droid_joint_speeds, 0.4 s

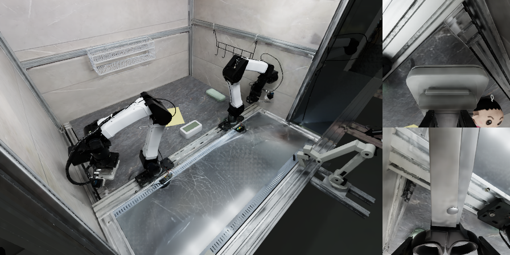R joints -103 71 54 -74 -15 46, 0 -492 118, 25 -2 -97, -49 86 -15, 69. L joints 79 69 54 -73 15 -61, 83 482 126, 27 -2 -96, 63 76 16, 23. Camera -530 511 807, 56 -48 -67, -65 -76 0

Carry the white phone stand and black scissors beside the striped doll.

[0.29, 0.00, 0.01, -0.16, 0.15, -0.46, 0.69, -0.62, 0.14, 0.11, -0.15, -0.11, 0.49, 1.00]
